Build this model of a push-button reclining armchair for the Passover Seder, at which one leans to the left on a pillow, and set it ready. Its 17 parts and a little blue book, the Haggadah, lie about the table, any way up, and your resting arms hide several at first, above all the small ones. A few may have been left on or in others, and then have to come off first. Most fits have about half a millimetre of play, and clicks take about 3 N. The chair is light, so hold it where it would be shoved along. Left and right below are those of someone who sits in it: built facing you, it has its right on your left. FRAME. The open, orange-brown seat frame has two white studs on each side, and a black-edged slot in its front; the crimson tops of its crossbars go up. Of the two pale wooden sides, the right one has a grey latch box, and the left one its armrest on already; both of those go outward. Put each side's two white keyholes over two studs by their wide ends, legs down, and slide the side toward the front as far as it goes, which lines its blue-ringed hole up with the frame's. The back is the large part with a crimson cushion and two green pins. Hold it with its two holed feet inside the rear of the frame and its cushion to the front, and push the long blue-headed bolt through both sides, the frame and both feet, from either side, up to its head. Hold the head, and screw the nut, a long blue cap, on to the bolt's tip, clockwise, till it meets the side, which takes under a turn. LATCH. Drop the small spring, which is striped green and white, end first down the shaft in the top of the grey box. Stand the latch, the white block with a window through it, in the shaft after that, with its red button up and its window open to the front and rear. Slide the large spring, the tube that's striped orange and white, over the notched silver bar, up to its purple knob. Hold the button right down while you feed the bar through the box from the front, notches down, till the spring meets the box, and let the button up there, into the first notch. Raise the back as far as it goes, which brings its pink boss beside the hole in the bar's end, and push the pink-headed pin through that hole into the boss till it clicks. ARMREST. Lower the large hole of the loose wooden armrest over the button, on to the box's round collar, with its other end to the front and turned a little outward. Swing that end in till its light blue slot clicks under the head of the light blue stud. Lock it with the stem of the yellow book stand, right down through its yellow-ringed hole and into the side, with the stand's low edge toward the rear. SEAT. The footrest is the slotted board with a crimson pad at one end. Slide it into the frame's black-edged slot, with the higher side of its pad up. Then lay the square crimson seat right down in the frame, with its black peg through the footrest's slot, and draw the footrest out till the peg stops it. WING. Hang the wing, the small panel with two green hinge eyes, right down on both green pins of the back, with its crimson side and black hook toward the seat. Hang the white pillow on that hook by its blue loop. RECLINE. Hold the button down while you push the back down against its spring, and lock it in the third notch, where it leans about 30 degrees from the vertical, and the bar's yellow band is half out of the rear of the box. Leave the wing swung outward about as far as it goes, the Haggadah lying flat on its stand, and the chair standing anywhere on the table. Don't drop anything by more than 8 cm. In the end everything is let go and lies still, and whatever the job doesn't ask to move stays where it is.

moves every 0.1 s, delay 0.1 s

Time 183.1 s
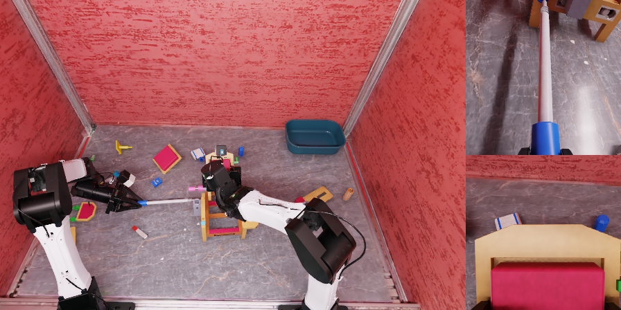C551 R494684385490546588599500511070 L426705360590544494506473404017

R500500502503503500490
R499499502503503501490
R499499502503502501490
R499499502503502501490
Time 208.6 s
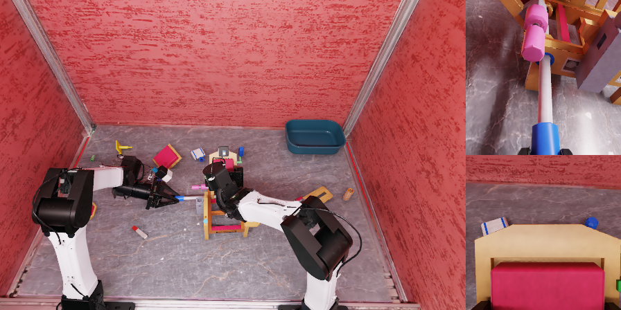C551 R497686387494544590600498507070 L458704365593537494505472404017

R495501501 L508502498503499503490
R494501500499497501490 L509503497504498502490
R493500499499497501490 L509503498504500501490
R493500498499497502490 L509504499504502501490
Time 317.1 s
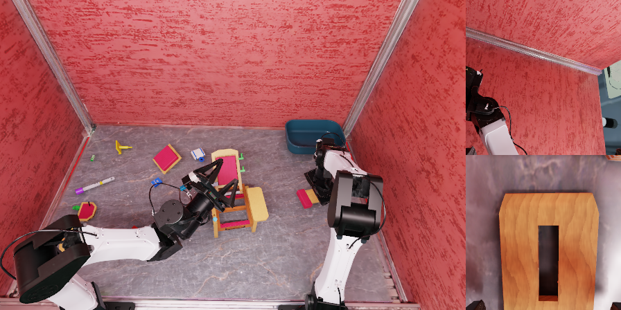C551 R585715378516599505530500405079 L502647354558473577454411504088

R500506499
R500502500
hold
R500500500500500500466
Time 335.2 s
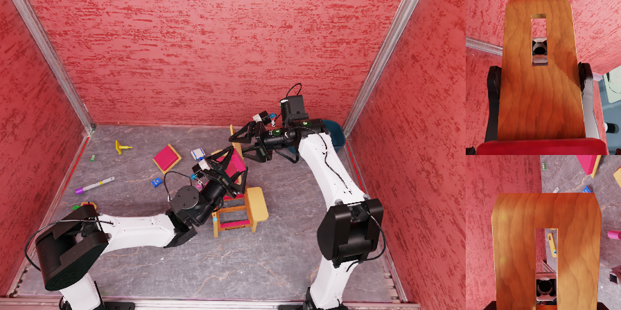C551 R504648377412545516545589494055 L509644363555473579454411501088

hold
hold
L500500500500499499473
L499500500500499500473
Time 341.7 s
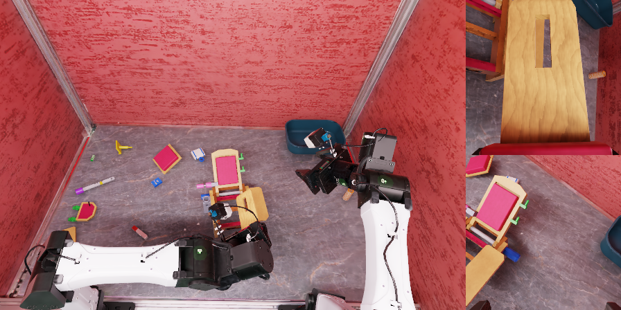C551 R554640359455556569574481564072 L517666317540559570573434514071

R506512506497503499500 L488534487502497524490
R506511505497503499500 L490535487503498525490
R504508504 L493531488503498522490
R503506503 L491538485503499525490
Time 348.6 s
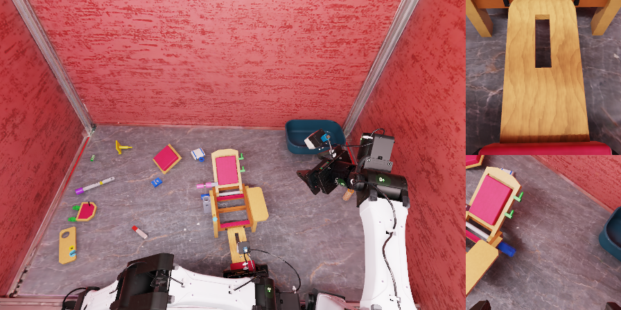C551 R555644360458558569576482562072 L513706309493572569599497513071

L500500502
L499500503
L499500503
L499500504
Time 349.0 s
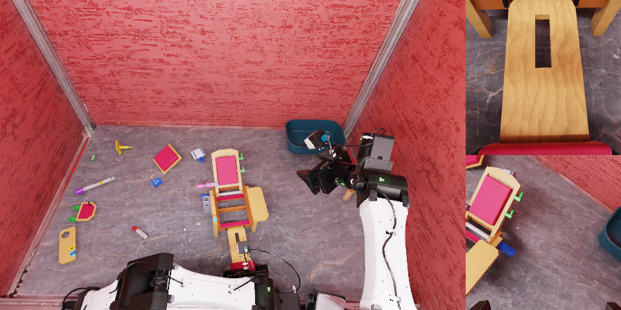C551 R555644360458558569576482562072 L513706309493572569599498513071

L500500504
L500501503
hold
hold
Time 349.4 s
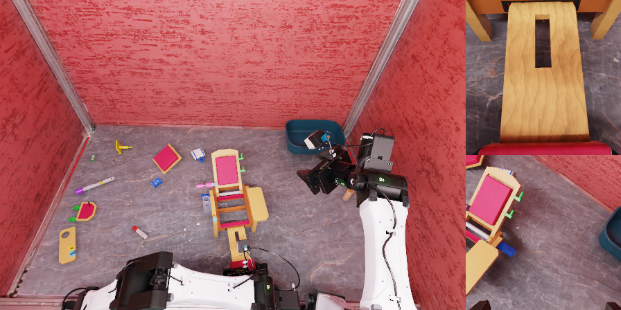C551 R555644360458558569576482562072 L513706310493572569599497513071

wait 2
L499501505
L498501509
L497500513
L497500514
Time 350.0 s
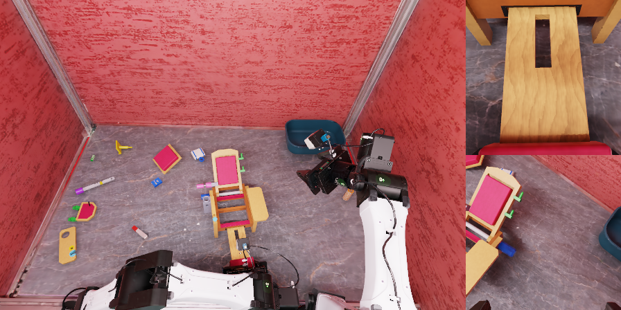C551 R555644360458558569576482562072 L512706312493571570599498513071

L498500514
L498500513
L498500512
L498500511
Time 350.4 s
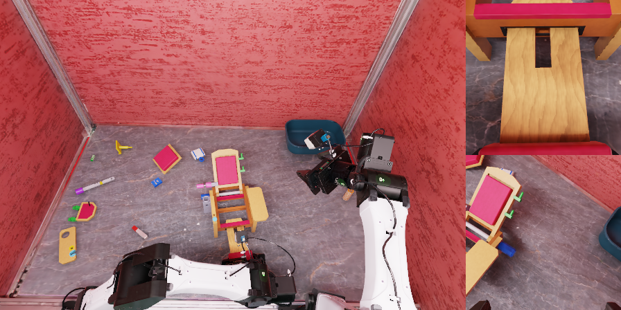C551 R555644360458558569576482562072 L511706316492571570599497514071

L499500509
L499500508
L500500508
L500500508
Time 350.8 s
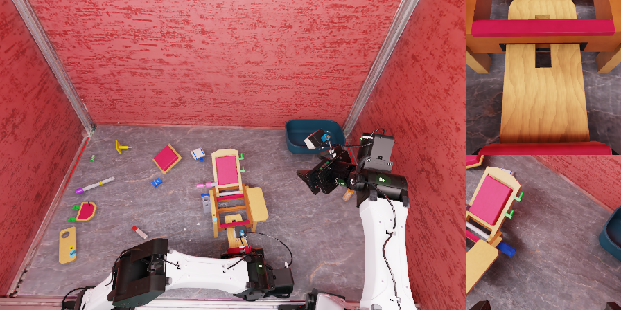C551 R555644360458558569576482562072 L510706320492571570599498513071

L500500506
L500500503
hold
hold
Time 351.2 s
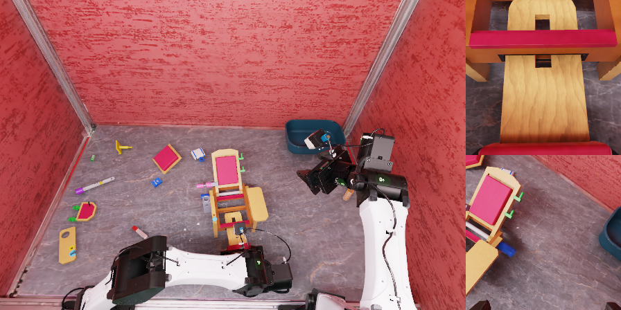C551 R555644360458558569576482562072 L510706322492571570599498513071

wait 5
L501500502
L500500504
L500500507
L499500509
L499500509
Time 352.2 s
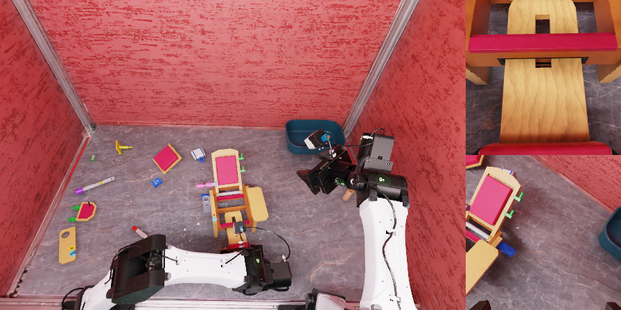C551 R555644360458558569576482562072 L510706324492572569599498513071

L499501507
L499501506
L499501506
L499500505
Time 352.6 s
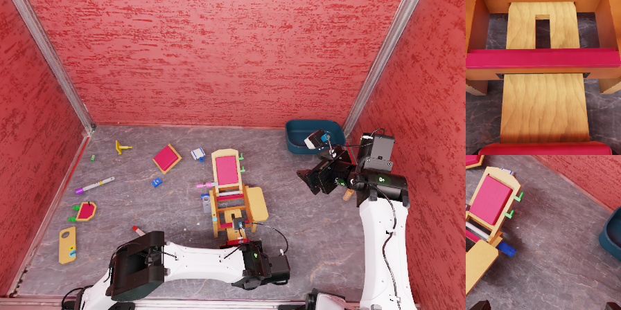C551 R555644360458558569576482562072 L510706326493572569599497513071

L500501503
hold
hold
hold
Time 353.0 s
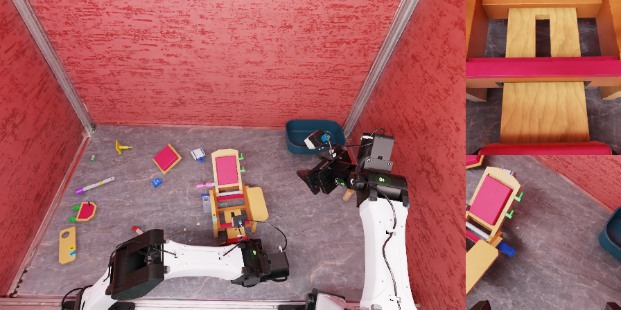C551 R555644360458558569576482562072 L509706327493572569599497513071

L500501503
L499501507
L498501510
L498501513
L498501514
L499501511
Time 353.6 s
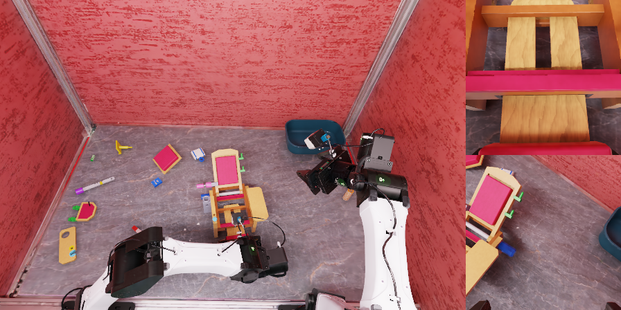C551 R555644360458558569576482562072 L509706330493572569599497513071

L499501507
L499501507
L499501509
L498501511
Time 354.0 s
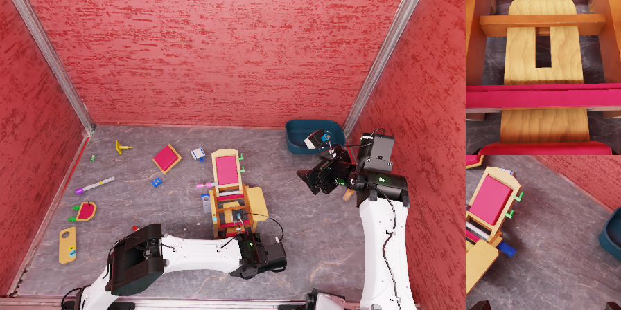C551 R555644360458558569576482562072 L509706332493572569599498513071

L498501509
L500501504
hold
hold
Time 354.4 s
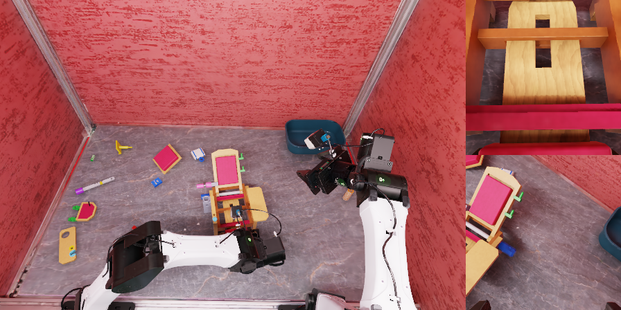C551 R555644360458558569576482562072 L508706335493572569599497513071

hold
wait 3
L501501499500501500518
L501501499500501500518
L500501499500500501513
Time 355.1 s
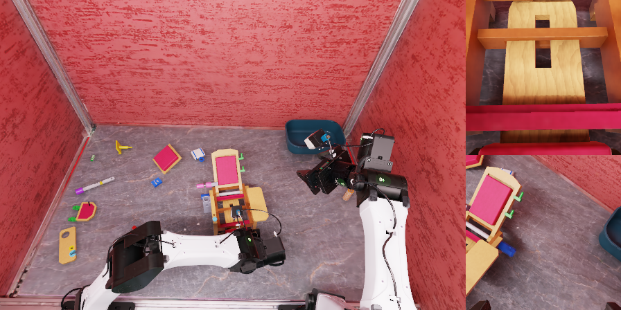C551 R555644360458558569576482562072 L508706335493572569599497513081

hold
hold
hold
hold
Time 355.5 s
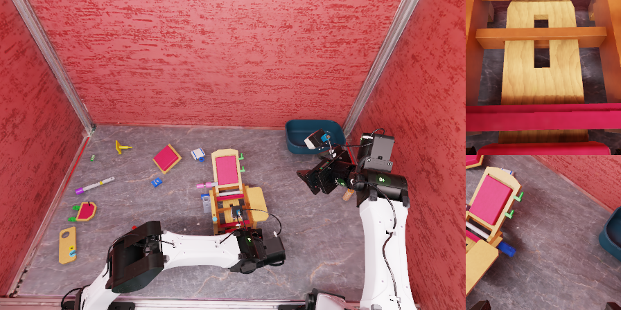C551 R555644360458558569576482562072 L508706335493572569599497513088

hold
hold
hold
hold
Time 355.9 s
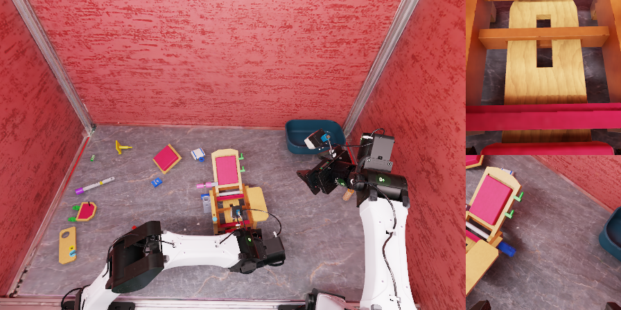C551 R555644360458558569576482562072 L508706335492572569599498513088

hold
L500502501
L500502501
L501496495
L503490490500501500500
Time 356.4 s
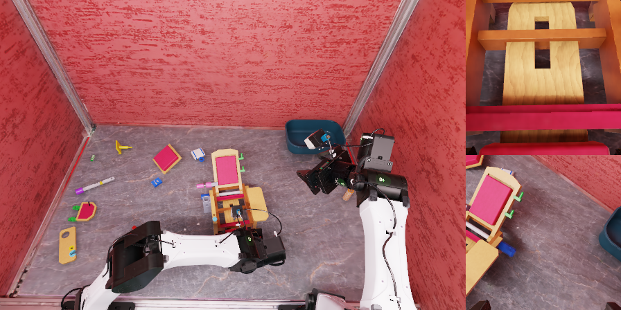C551 R555644360458558569576482562072 L508705335493572569599498513088

L503480484
L503472478
L501458480499500500500
L498448483498498500500
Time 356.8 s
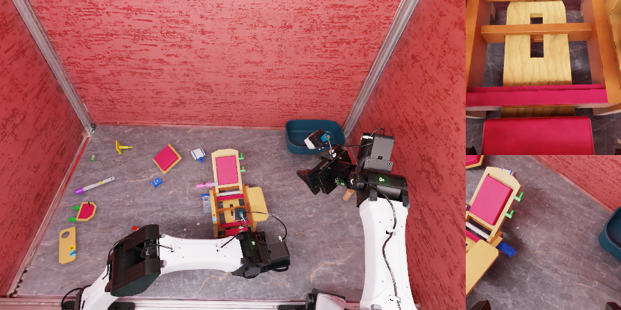C551 R555644360458558569576482562072 L510701330493572569599498512088

L489439502496495499500
L480435517493493499500
L469451527490491499500
L462467532488491499500
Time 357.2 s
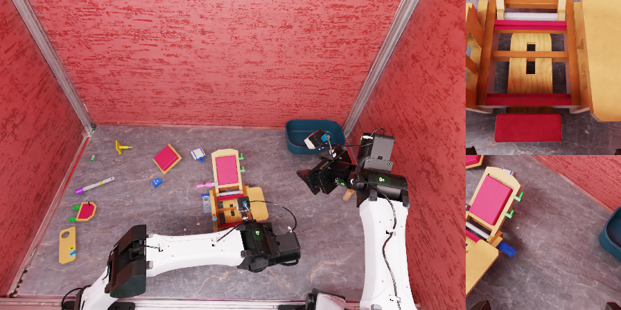C551 R555644360458558569576482562072 L513685330494573569599494514088

L460482529486493500500
L475491514489497500500
L480491513490498497500
L479491517490498495500
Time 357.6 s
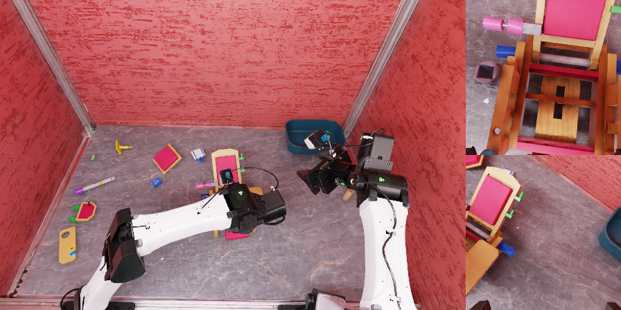C551 R555644360458558569576482562072 L502677344486578561596495528088

L475489523489497492500
L479488520492497493500
L479488520493498491500
L481490520493499490500
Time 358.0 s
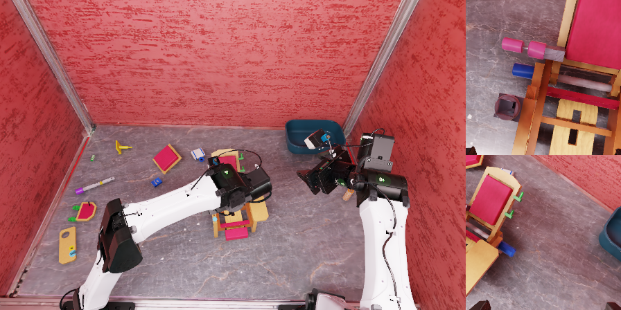C551 R555644360458558569576482562072 L494677353484583553593496535088

L479492523492498489500
L482494519494499491500
L482497520494499491500
L483497520495500490500
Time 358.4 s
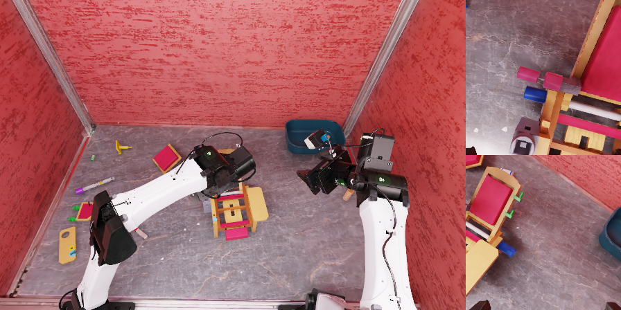C551 R555644360458558569576482562072 L486675361485587547591493541088

L480497524495499488500
L483496519496500490500
L483496520497500489500
L483496520497501488500
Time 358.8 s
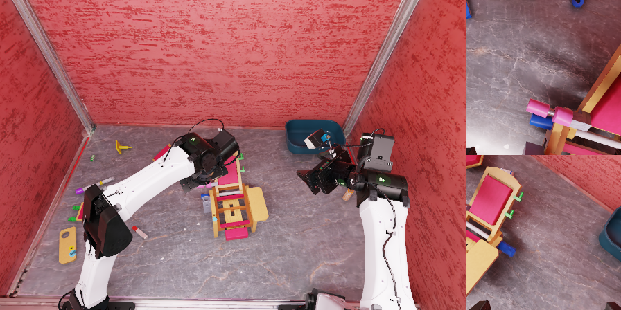C551 R555644360458558569576482562072 L479676369489590543588489546088

L480496525498500487500
L484495520499500489500
L484495521500501489500
L485496521500501488500
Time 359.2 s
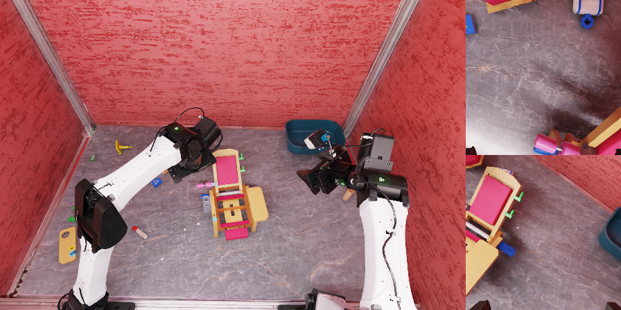C551 R555644360458558569576482562072 L471676378493592540585484551088

L481496526501501487500
L484495521501501489500
L483497522502501490500
L484498522502502489500
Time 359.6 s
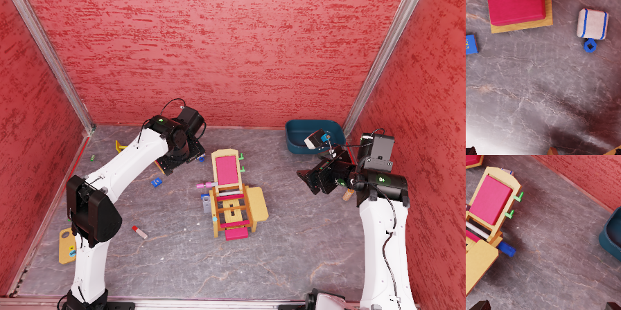C551 R555644360458558569576482562072 L463677385498592539581479555088

L481500527503502488500
L485500522503502490500
L483503523503502490500
L484507523503503490500
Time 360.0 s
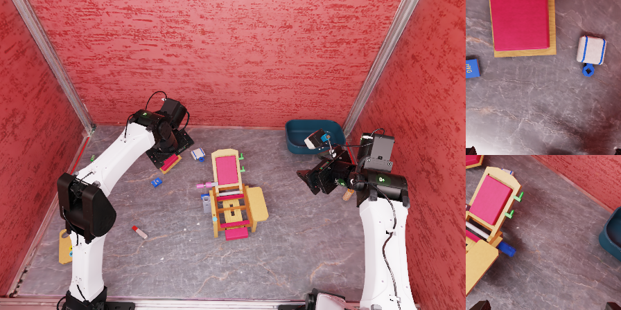C551 R555644360458558569576482562072 L454676392503592540577472557088

L479509527504502489500
L484508523503502491500
L484516522504502492500
L487525521504504492500
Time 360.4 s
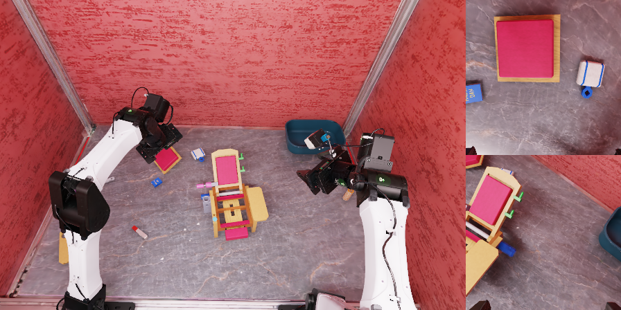C551 R555644360458558569576482562072 L446677399508590543573466559088

L486532521504504492500
L484532520505503492500
L486529520507503493500
L492527517507503493500
